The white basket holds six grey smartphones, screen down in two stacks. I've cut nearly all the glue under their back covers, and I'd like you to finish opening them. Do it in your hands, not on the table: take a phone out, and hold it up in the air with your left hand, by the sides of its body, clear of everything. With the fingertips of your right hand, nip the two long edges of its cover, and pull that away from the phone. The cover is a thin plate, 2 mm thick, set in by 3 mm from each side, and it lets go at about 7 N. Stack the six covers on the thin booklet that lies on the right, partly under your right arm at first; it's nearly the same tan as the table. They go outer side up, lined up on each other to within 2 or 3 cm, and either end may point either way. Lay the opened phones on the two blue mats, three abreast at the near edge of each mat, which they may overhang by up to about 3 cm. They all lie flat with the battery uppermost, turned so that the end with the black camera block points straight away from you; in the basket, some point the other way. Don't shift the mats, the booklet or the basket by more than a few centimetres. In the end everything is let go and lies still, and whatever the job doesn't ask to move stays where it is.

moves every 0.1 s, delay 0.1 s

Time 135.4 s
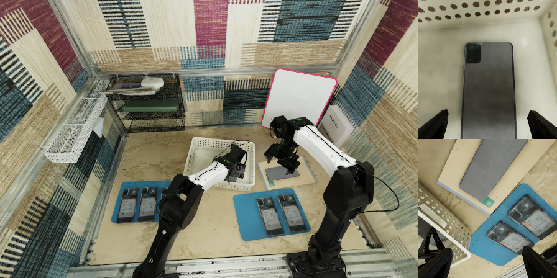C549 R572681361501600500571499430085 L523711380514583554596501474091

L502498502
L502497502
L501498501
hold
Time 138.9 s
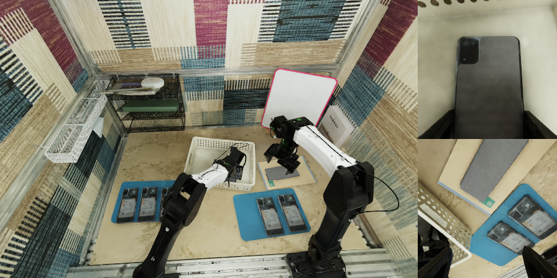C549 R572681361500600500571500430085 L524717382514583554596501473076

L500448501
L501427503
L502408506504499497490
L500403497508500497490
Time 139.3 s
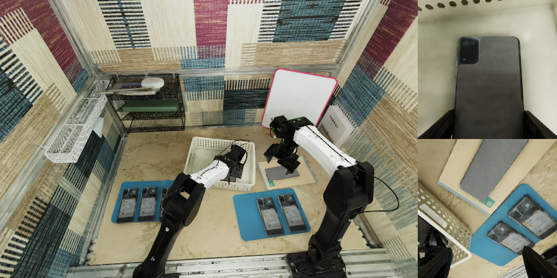C549 R572681361500600500571500430085 L523712381511586550596503473076

L495405485510501497490
L489425470512502499490
L487446463514503501490
L488464457516505502490
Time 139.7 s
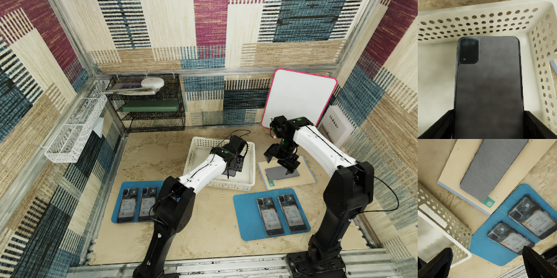C549 R572681361500600500571500430085 L520693376512584553596503473076

L492470460519506501490
R480491493501495505500 L493467464524506500490
R459483485503489510500 L494460469529506498490
R442474479504485514500 L495459473531506498490
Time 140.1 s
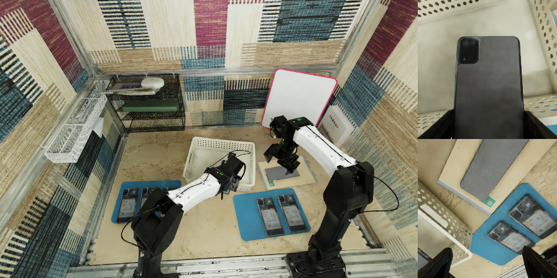C549 R570681361499600499572500431085 L514696357510581557593512466076

R433466475506483517500 L496464474532506498490
R434460475508484518505 L497466477532506498490
R437458476508484519505 L496467478532506498490
R436462476507485519505 L498464484530505497490
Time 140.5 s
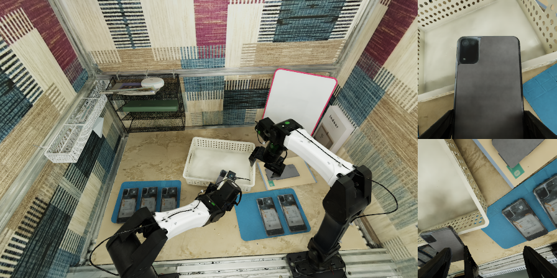C549 R550675354485599501583513446088 L509698342514570570588524459076

R435465476506485519500 L500463489527503496490
R439480478505489516500 L502462496525501494490
R442491481505492513500 L503462498522500493490
R451508486504497509500 L503463502518499493490
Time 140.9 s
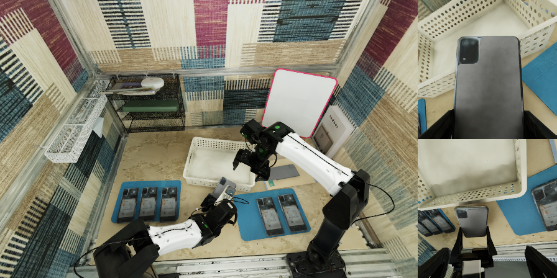C549 R531669346471596501588527461091 L507699335517559579583534457076

R456522490503500506500 L504464506514498492490
R468527496502502504500 L505465509512498492490
R475525502502503503500 L505468508510498492490
R482522505502503503500 L504471506509498493490
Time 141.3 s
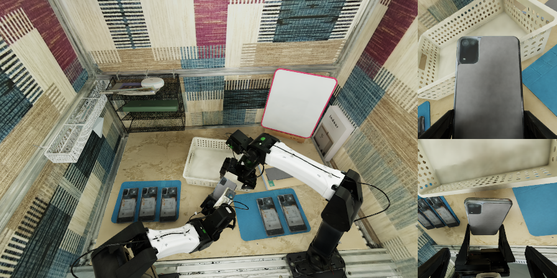C549 R519676341467594500588531464091 L507697334518553583583536458076

R485521505502502503500 L503472506509498493490
R489515503502501502500 L503475505507498494490
R491508503502500502500 L503484503505499496490
R494502502502500502500 L502494501
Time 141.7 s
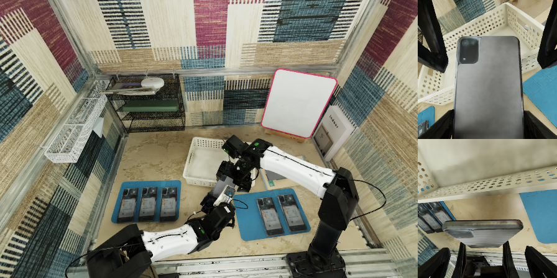C549 R516681342466594501587532463091 L507690336519547586586535462076

R496501501 L502499500
R497501500
R497501499
R498501499
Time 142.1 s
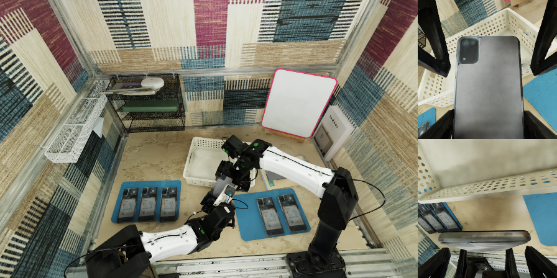C549 R515682343465594502587533463091 L508689336519545587586535463076

hold
hold
hold
hold
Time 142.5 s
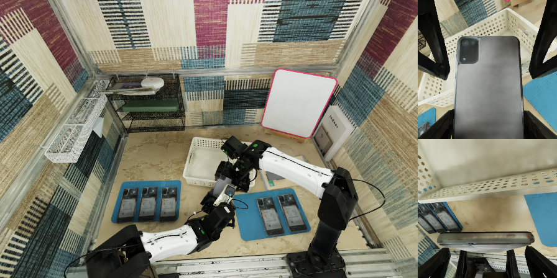C549 R514682343464593502587534463091 L508689336520545587586535463076

R501498499
R502498499
R501497499501501499481
R501497499501501500481
R501497500501500500489
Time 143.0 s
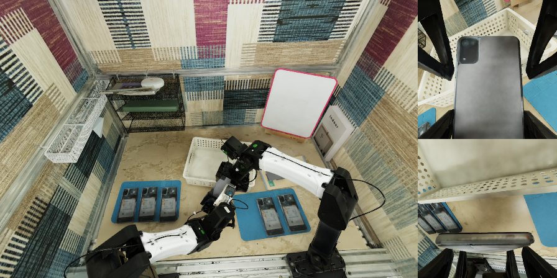C549 R514682343465594502587534463079 L508689336520545587586535463076

R502497500
R502496500
R502497500
R502497500
R502497500
R502497500
R501499500
R501501501
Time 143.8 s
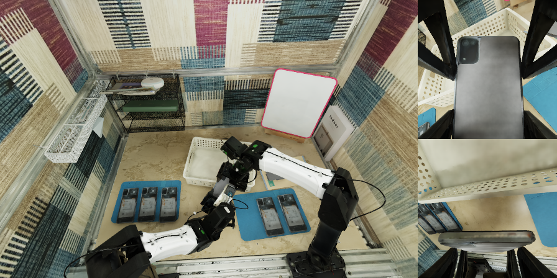C549 R514682343465594503587534463073 L508689336520545587586535463076

R500503502
R500503501
R499503501
R499503500
R499503500
R499503500
R499503501
R499503501
R499503501
R499502501
R499502501
R499502501
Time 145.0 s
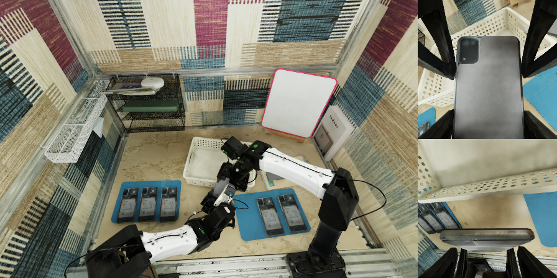C549 R514682343465594503587534463073 L508690336520546587586535462076

R499502501
R499502500
hold
R500502500
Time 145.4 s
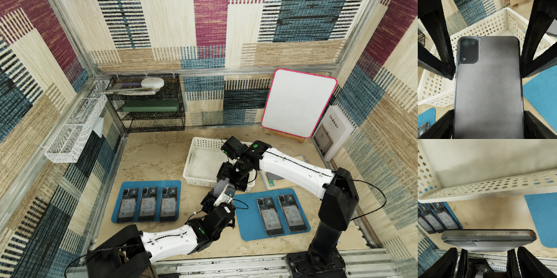C549 R514682343465593503587534464073 L508689336520546587586535462076

hold
hold
hold
hold
R500502501
R500503501
R500502501
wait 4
R500501501500501500487
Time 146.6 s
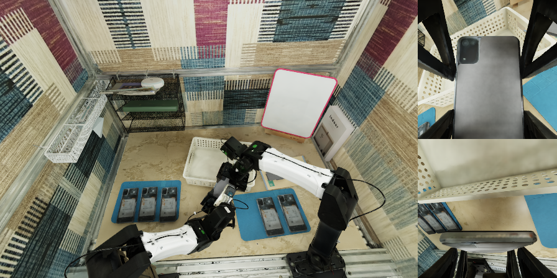C549 R514683343465594503587534464073 L508690336520546587586535462076

R500501501500501500487
R499500501500500500491
R499500501500500500492
R500500501500500500492
R500497500499501498490 L500500502
R501494498498502497490 L500502503
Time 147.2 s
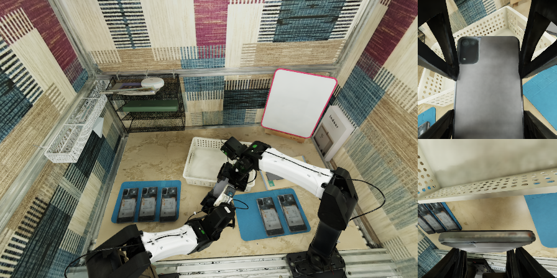C549 R514683343465594502587534463068 L508690336519546587586535462076

R501491497497504494490 L500504503
R502489495496505492490 L501504503
R503487494495506491490 L500506502
R503487493494507491490 L499507501
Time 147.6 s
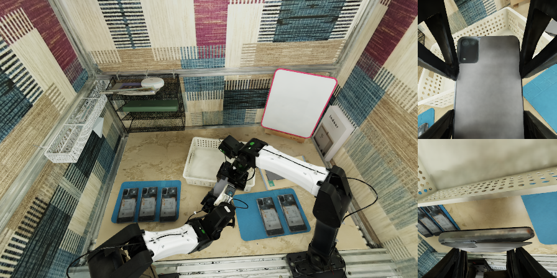C549 R514683343470595500588528461068 L508690337520545587586534463076

R504486493495506492490 L498508501
R504486492495506493490 L497510500
R503486492496505495490 L496511499
R504488493497504495490 L495511498
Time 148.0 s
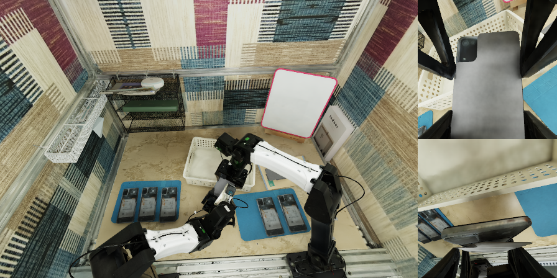C549 R515681343477597497587520455068 L509690337521544587587534463076

R507487496498502497506 L492514495
R509484499499500499500 L490518493498500503490
R515478508501499502500 L485523487498500503490
R520473515503497505500 L482525482498500503490
